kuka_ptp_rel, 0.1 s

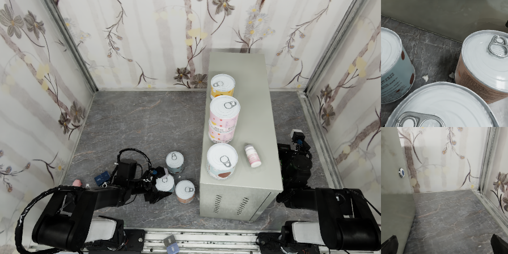R joints -1 79 9 67 7 2, 355 -327 163, 99 -12 -8, -12 -99 -3, 94. L joints -10 77 10 15 47 41, 203 143 34, 26 -79 -55, -94 -33 2, 74. Camera -118 14 926, 56 3 -83, 3 -100 -2

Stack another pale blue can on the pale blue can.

L: PTP_REL {A1 0.29, A2 -1.41, A3 0.57, A4 -2.84, A5 0.58, A6 0.66}
L: GRIP(58.6)
